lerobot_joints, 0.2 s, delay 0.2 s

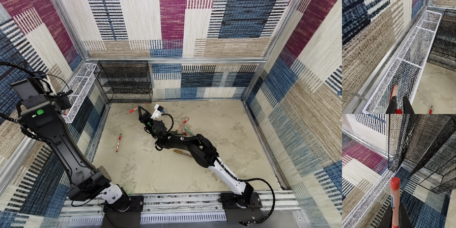R joints 55 149 113 58 19 60, 452 230 247, 78 53 35, 48 -13 -87, 8. L joints 39 87 123 -64 10 10, 321 523 465, 77 42 -47, 44 -90 -9, 9. Camera -119 58 888, 63 -1 -78, -3 -100 -1
{"right_j1.pos": 54.8, "right_j2.pos": 148.7, "right_j3.pos": 113.0, "right_j4.pos": 58.0, "right_j5.pos": 18.6, "right_j6.pos": 60.0, "right_grip.pos": 8, "left_j1.pos": 39.4, "left_j2.pos": 87.4, "left_j3.pos": 123.3, "left_j4.pos": -63.5, "left_j5.pos": 9.5, "left_j6.pos": 9.7, "left_grip.pos": 9}

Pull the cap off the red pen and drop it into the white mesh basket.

{"right_j1.pos": 50.5, "right_j2.pos": 141.8, "right_j3.pos": 104.2, "right_j4.pos": 50.2, "right_j5.pos": -6.5, "right_j6.pos": 66.0, "right_grip.pos": 0, "left_j1.pos": 41.1, "left_j2.pos": 98.9, "left_j3.pos": 129.3, "left_j4.pos": -72.8, "left_j5.pos": 9.4, "left_j6.pos": 13.5, "left_grip.pos": 0}
